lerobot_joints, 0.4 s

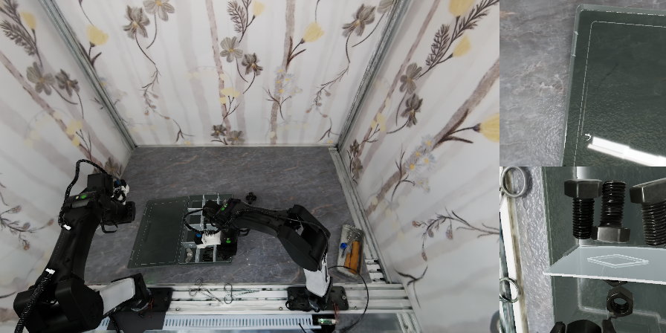R joints 58 108 77 -58 -19 -31, 136 18 63, -27 18 -95, 96 0 -28, 21. L joints 16 67 59 -64 3 5, 238 365 162, 32 5 -95, 16 -99 0, 20. Camera -130 -74 887, 64 0 -77, -1 -100 0
{"right_j1.pos": 57.6, "right_j2.pos": 107.7, "right_j3.pos": 77.1, "right_j4.pos": -58.5, "right_j5.pos": -19.1, "right_j6.pos": -31.1, "right_grip.pos": 23, "left_j1.pos": 16.2, "left_j2.pos": 66.8, "left_j3.pos": 59.2, "left_j4.pos": -63.6, "left_j5.pos": 3.1, "left_j6.pos": 4.7, "left_grip.pos": 22}

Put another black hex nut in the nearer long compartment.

{"right_j1.pos": 57.9, "right_j2.pos": 109.8, "right_j3.pos": 76.1, "right_j4.pos": -52.4, "right_j5.pos": -21.5, "right_j6.pos": -30.8, "right_grip.pos": 0, "left_j1.pos": 16.2, "left_j2.pos": 66.8, "left_j3.pos": 59.2, "left_j4.pos": -63.6, "left_j5.pos": 3.1, "left_j6.pos": 4.7, "left_grip.pos": 21}
